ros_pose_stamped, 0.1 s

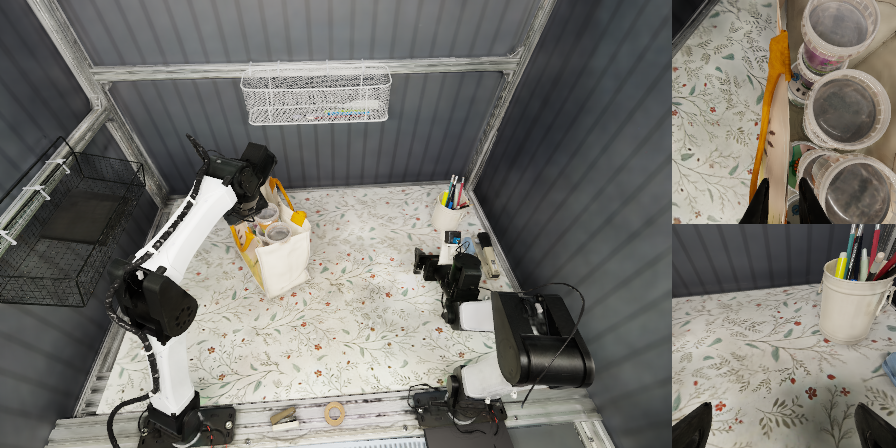R 368 -328 104, 94 0 -33, -3 -100 -9, 92. L 432 189 242, 45 30 -84, 55 -83 0, 21. Camera -115 -22 825, 64 -4 -76, -7 -100 -1
right_pose: {position: {x: 0.3676, y: -0.3282, z: 0.1037}, orientation: {x: -0.814, y: 0.039, z: -0.578, w: 0.030}}
right_gripper: {position: 0.0924}
left_pose: {position: {x: 0.4318, y: 0.1894, z: 0.2423}, orientation: {x: -0.918, y: -0.277, z: -0.270, w: 0.084}}
left_gripper: {position: 0.0214}

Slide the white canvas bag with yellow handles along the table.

left_pose: {position: {x: 0.4459, y: 0.1946, z: 0.2257}, orientation: {x: -0.921, y: -0.269, z: -0.271, w: 0.080}}
left_gripper: {position: 0.0206}
